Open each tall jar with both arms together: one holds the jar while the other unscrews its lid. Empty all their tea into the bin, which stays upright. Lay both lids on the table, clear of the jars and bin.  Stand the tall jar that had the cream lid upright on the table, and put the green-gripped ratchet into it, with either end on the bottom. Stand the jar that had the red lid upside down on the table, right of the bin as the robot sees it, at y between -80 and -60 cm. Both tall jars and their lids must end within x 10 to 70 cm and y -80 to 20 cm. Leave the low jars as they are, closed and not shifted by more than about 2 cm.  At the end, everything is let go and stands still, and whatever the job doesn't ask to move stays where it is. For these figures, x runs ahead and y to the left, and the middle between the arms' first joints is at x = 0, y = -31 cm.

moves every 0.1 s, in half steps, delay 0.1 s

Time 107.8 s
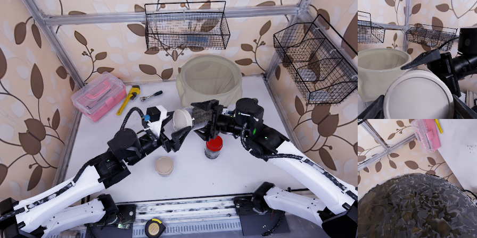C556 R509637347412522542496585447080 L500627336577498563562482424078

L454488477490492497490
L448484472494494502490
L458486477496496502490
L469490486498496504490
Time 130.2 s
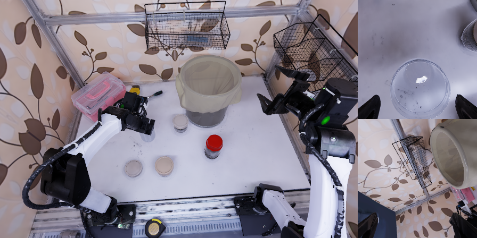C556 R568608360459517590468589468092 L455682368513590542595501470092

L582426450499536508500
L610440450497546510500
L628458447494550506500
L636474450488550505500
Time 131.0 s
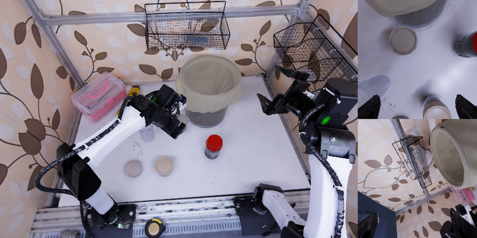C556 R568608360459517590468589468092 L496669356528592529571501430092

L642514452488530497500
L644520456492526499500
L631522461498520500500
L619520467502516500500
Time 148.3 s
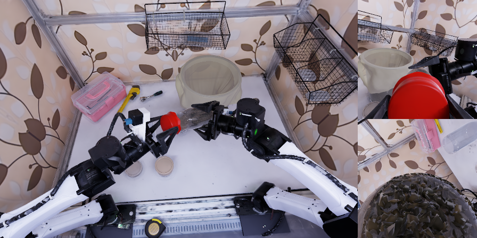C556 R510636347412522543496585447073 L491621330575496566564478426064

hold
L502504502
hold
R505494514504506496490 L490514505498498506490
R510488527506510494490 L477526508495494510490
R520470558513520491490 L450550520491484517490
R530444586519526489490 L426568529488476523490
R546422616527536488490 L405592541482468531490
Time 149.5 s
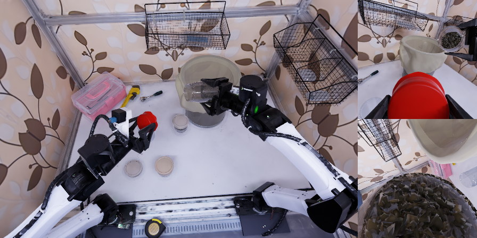C556 R521627375432525569491590458073 L467637342549518585587484454064

R588474635518540477490 L409638541453470541490
R593476629520538473490 L411638538449472536490
R597474629522536470490 L411636532445474534490
R586472613529526454490 L414632526444476528490
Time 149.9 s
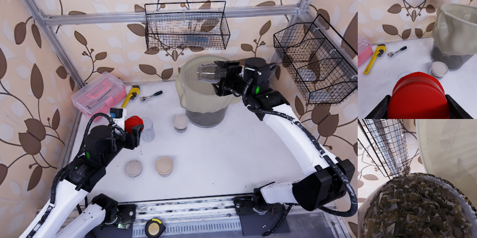C556 R536627397452528583493593464073 L451656350524546585597492477064

R575470600534516442490 L414628522444478524490
R549472570537500429490 L416620520445480518490
R531474548538490421490 L418614520447482514490
R510478525532482424490 L424608521451484508490
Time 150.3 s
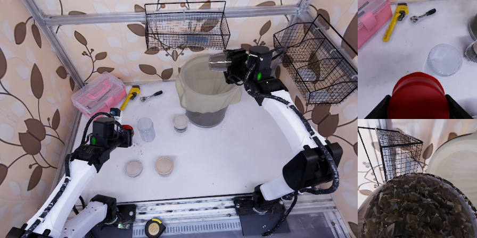C556 R545626410464529589519595477073 L436680354504575566600499495064

R499482514525480428490 L430602525458486505490
R495484510519480435490 L442598526466488502490
R491486507516482439490 L454594529474492500490
R491490507514482441490 L470580528488496499490
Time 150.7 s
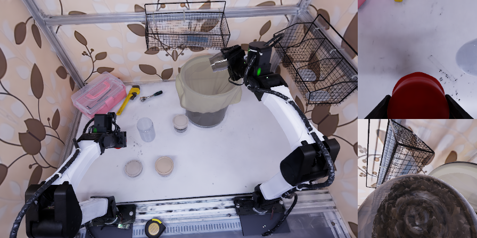C556 R545625412466532588549586488073 L424699356496589545600501506064

R488492505512482443490 L482572525496500498490
R484492505512480441490 L493560514500502498490
R484492505514478441490 L500556500498502498490
R482490503519474431490 L502540494496502498490
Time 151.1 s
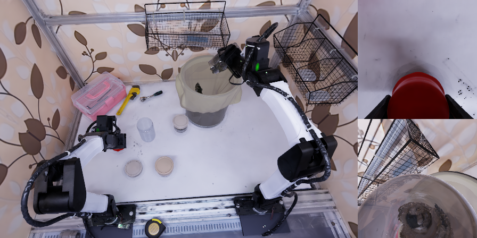C556 R544625412467536587570571497073 L422710358495591541600502508064

R480488503524472422490 L503528492
R470486502533464406490 L502516494
R462484499540458395490 L503514492
R458484495547454383490 L503512492
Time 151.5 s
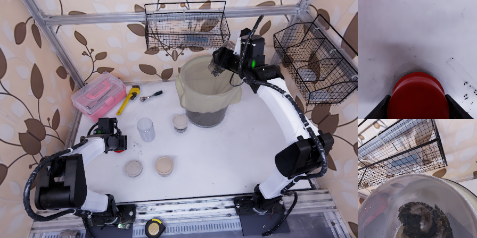C556 R539624412468539586591538517073 L422712359495591542600502508064

R456482493551452377490 L503512490494502498490
R459478491555450376490 L503514488494502498490
R461474489557450376490 L503514488494502498490
R463474485559452380490 L501512490494502498490
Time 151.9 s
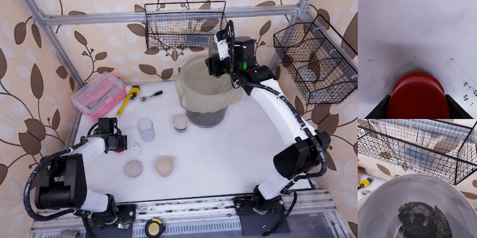C556 R532624409468539586587477543073 L422712358496591542600501507064

R461476481559454382490 L501508492
R466476477553458400490 L500504494498502500530
R474466474548464415490 L500502496498502500530
R485456479538476447490 L500502496498502500527
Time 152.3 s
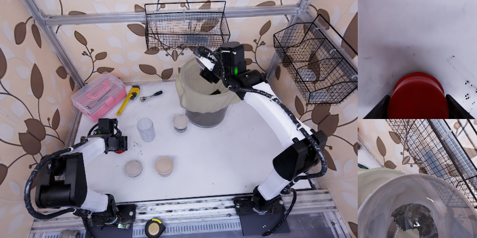C556 R525627407467539586551430551073 L422713358497591541600501507091

R491454483528484470490
R495458490521492487490 L501496486496500500500
R497466492514494495490 L502492474492500499500
R497470492512496499490 L503472458492500499500
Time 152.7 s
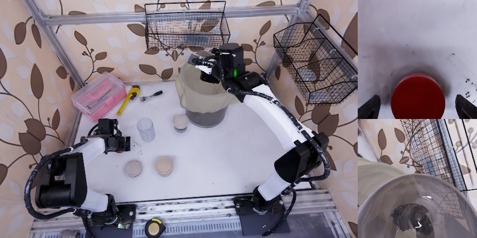C556 R524625406467536587538420547073 L423714356497592538600501506092

R497470492510498501490 L506448450494502500500
R497470492510498503490 L508428467496506494500
R497470492508498503490 L511420485497512490500
R500478496499504520490 L509424537499522484495
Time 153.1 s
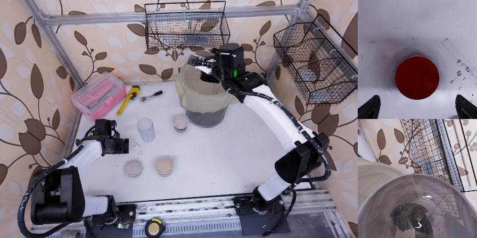C556 R524623405466534588537419545073 L423706351500593536600499504092

R504492500487512535490 L508424579503530480495
R511504509471524564490 L510438615504540478491
R519508515458532587490 L516454632504550476493
R528510522448540605490 L528466638508558477491
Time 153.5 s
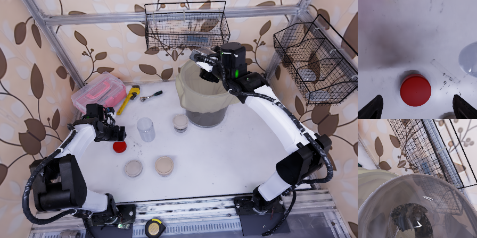C556 R524621405466533588557432547073 L422696368514592536599489490082

R536510529444544614490 L536472639512564479494
R532516530446540608490 L550478638517568481491
R524528532447536598490 L558484637521572484493
R516536527452528585490 L570492633529572488491
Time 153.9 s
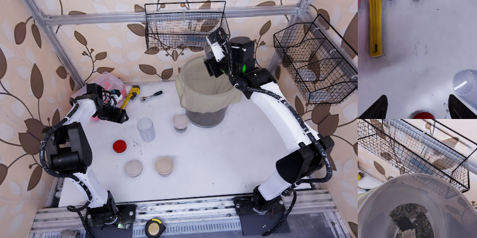C556 R532618408468532589589479540073 L425695392532588535590483461071

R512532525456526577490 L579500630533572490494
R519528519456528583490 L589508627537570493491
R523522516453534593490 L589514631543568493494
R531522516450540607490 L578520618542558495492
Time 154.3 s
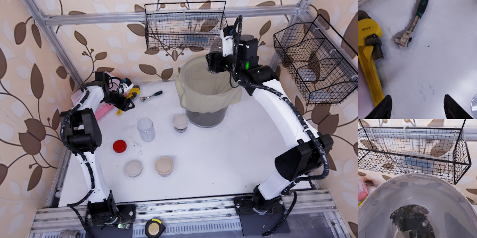C556 R535620410467534588594521527073 L434698415546581537572491431060

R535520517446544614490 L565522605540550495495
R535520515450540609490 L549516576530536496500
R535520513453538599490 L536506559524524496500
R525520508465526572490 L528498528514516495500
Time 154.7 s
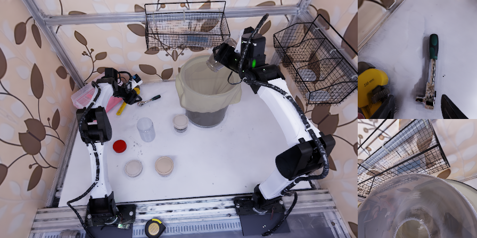C556 R542620412468535588574568500073 L440704429553575540558503419056

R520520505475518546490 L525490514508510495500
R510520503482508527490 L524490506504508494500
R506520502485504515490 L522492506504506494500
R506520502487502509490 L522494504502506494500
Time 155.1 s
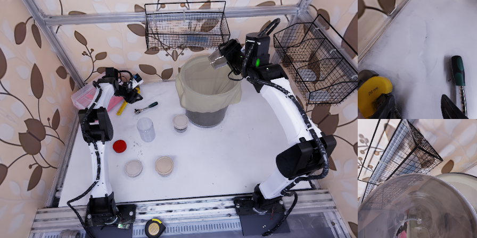C556 R544620413468535588560580490073 L440703431554574541556505417056

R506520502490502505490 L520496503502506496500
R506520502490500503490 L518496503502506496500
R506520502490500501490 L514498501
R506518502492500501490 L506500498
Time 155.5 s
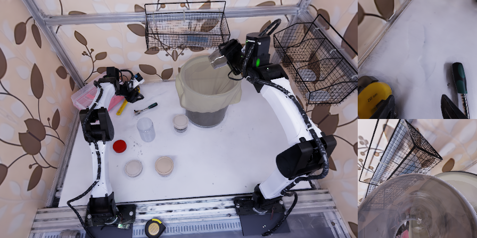C556 R544621412468535588558581489073 L443703431556572541554505416056

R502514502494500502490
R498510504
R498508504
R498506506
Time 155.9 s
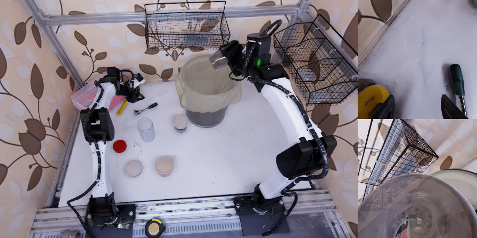C556 R545622412467537587557581487073 L443703431557572540554504416056

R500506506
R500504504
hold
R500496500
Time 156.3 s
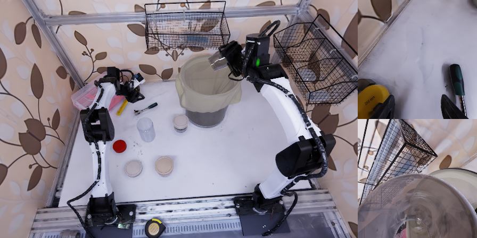C556 R544623413467538586557581486073 L443703431557572540554504416056

R500496500
R500496500
R500496500
R500496500
R500496500
R500496500
R500496500
R500496500
R500496500
hold
R516490501505504492490 L498498496502500500500
R534484504511508487490 L497496492504500500500
R572472501518516473490 L496500468504502498500
R608462498527524462490 L494490445504504498500
R642454480532532448490 L491466427508504497504
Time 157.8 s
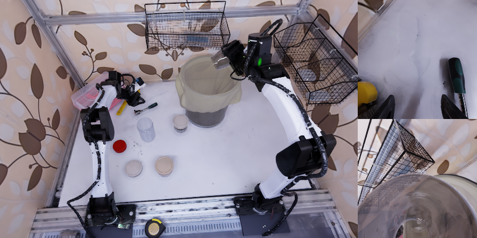C556 R551622414474536590563577487073 L444712424558575533553497415056

R657450463537536439490 L485440427514504495500
R654462445535536428490 L481444436516502495505
R647476437532534422490 L482460445514502495500
R623514433524528422490 L488482467512502497500
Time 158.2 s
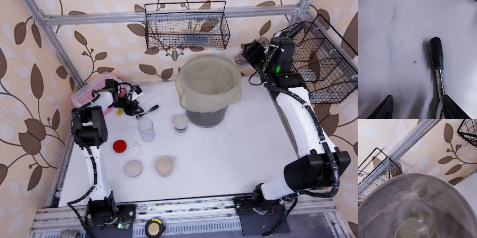C556 R575617407500525597581557485073 L442710412559574533552497415061

R603544435518524421490 L493494479508502497500
R568584449509514428490 L495502492508500499500
R545608463503506436490 L493512491
R524622480498498448490 L491520487
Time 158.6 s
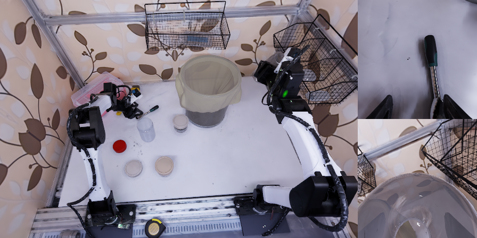C556 R587631397515520597594528480073 L443710410562570535550498414061

R513628489497494456490 L487528485498496506500
R506628496496490466490 L483532481495496508500
R502626500498486472490 L482536479491496507500
R504632504495484480490 L482536479491494509500
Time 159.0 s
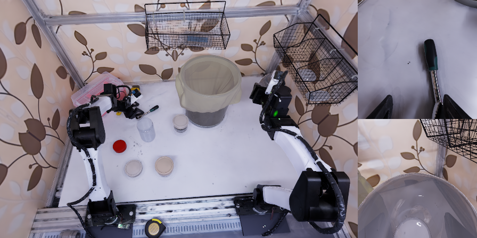C556 R589655396516525596598509482073 L443710411564567536549500413061

R502640502493484483490 L482536477489494509500
R504634498493486489490 L482536477489494509500
R504626496495488492490 L480536476489494509500
R504606494498490494490 L480536476489494509500
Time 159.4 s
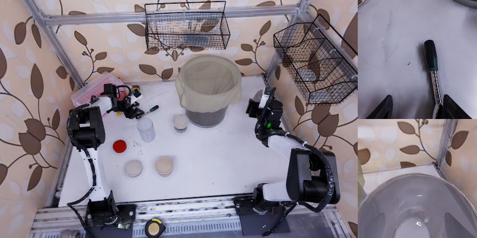C556 R591680396512533593599502486073 L443710411564567537549500413061

R502594494500494496490 L480536476487494509500
R501572492502496498490 L480536476487494509500
R499556492502496498490 L480536476487494509500
R499538490502498500490 L482534477489494509500
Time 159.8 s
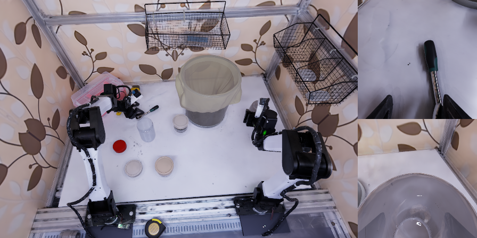C556 R591695395511537592599501488073 L444710411565567537549501413061

R497530488500498500490 L482534477489494509500
R497522488 L480532478489494509500
R497518486 L480534478487494509500
R497518486 L480534478487494509500
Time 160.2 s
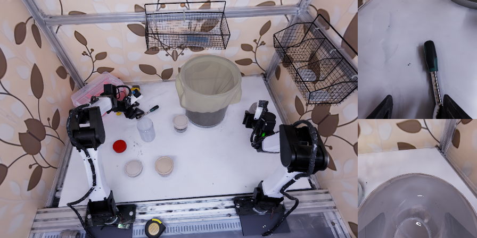C556 R592697396511535593599501488073 L444710411565566537549501413061

R497518484 L480534478487494509500
R497520484494498500490 L480534478487494509500
R497522484494498500490 L480534478487494509500
R497518486 L480534478487494509500
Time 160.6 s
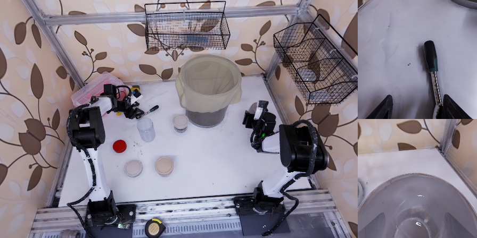C556 R591698395511536593599501488073 L444710411565566537549501413061

R499512492 L480534478487494509500
R498504496 L480534478487494509500
R500502500 L480534478487494509500
L480534478487494509500
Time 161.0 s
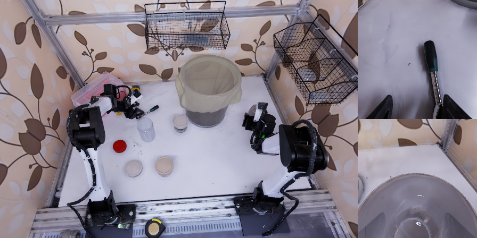C556 R591699394510537592599501489073 L444710411565566537549501413061

L480534478487494509500
L482530477485494509500
L484526477483494509500
L485514479483494509500
L489502481483494509500
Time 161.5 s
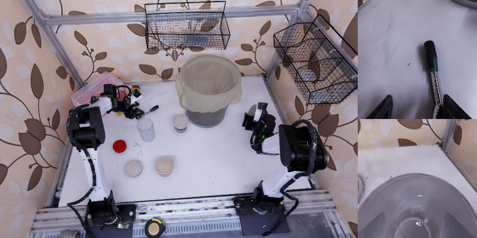C556 R591699394510537592599501489073 L443710411564567537549501413061

L491486485485494509500
L497470490489496507500
L495458486496498506500
L495448482
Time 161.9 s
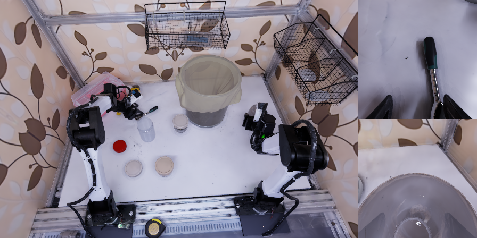C556 R591699394510537592599501489073 L442711409562571533551496414061

L490444473506498504500
L488440467508500503500
L486444471508498503500
L485450483508498501500
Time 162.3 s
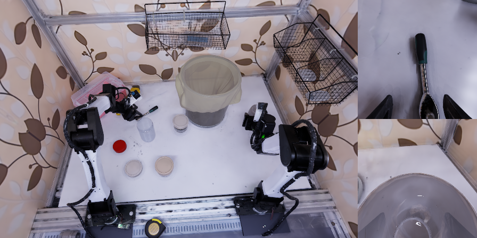C556 R591699394510537592599501489073 L442708404561573532551495414061

L491460489508498501500
L496466494506500500500
L498466496506500500500
L498464500508500501500
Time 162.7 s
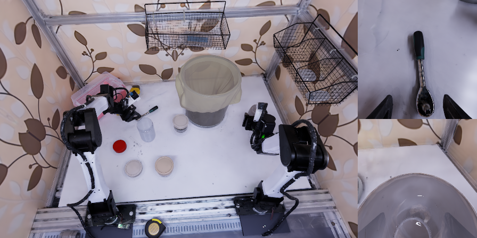C556 R591699394510537592599501489073 L441707403561573532551495414061

L498462500508500501500
L498462502508500501500
L498466500508500501500
L498478500
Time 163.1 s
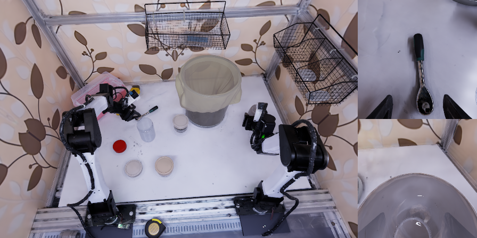C556 R591699394510537592599501489073 L441704403560572534551498414061

L498494498
L498504500
L500508498
L500506500
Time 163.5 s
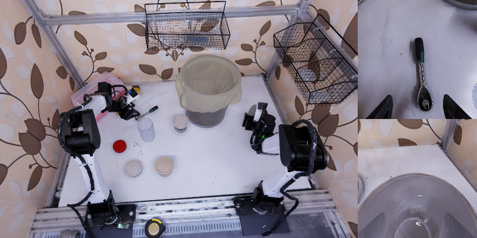C556 R591699394510537592599501489073 L440702403560572535551499414061

L502506500
hold
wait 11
L502506504500494500500
L501508508502490500500
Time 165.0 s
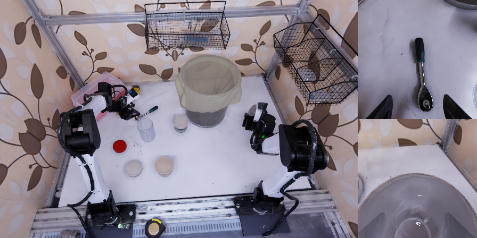C556 R591699394510537592599501489072 L440702403560572535551499414061

L506516506502486500500
L506516506504484500500
L506518504506484502500
L508514507508488503500
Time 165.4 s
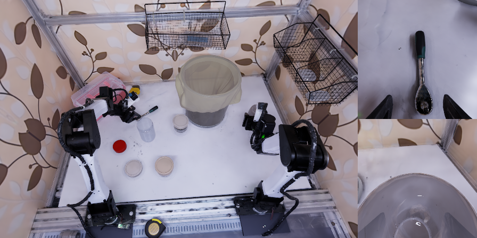C556 R591699394510537592599501489072 L441709401559572537557496418061

L507506511508492505500
L503500514510496505500
L499502514508496505500
L499510508506496504500
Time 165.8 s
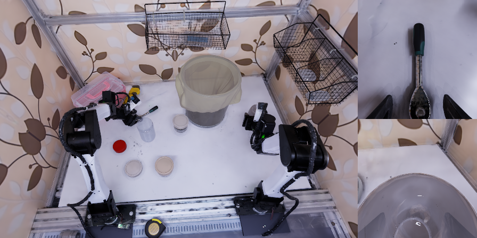C556 R591699394510537592599501489072 L442712401558571539558497419061

L500512504
L500512504500498502500
L500508506
L500504506
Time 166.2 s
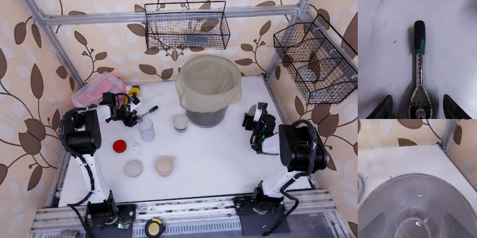C556 R591699394510537592599501489072 L442714401558571540559498419061

L500504506
L499500508
L499500508
L500500506
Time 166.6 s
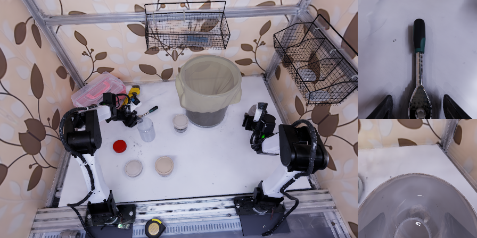C556 R591699394510537592599501489072 L442715400558571539559497419061

L499498508
L499496508
L500496506
hold
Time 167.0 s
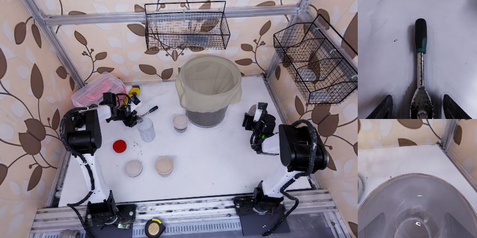C556 R591699394510537592599501489072 L441714401557572540559498419061

hold
hold
R500500500500500500521
R500500500500500500521
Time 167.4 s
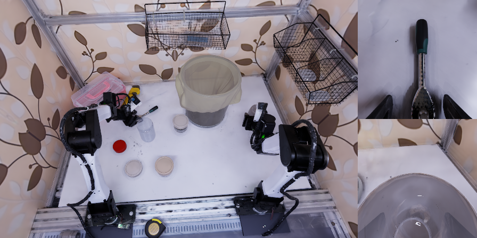C556 R591699394510537592599501489073 L441714401557572540559498419061

R500500500500500500519
hold
hold
hold
